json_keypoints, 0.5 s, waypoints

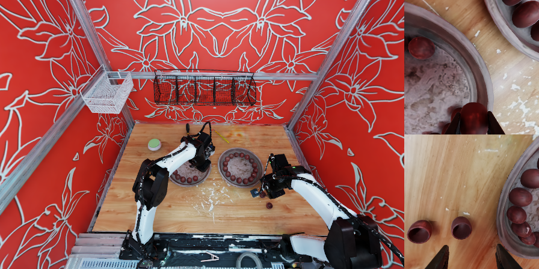R 240 -248 82, 16 15 -98, 91 36 20, 48. L 357 56 76, 8 -20 -98, -63 -77 11, 29. Camera -92 60 861, 66 0 -75, 1 -100 1
{"right": {"points": [221.5, -266.3, 198.7, 209.5, -260.5, 74.8, 271.0, -236.0, 88.4]}, "left": {"points": [347.6, 80.3, 192.7, 341.7, 37.2, 78.2, 372.6, 74.9, 72.9]}}

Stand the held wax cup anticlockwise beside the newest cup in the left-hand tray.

{"right": {"points": [221.0, -258.1, 180.6, 205.2, -266.4, 57.2, 267.9, -243.3, 66.0]}, "left": {"points": [344.3, 74.4, 188.3, 338.5, 51.1, 68.7, 366.1, 84.8, 68.7]}}
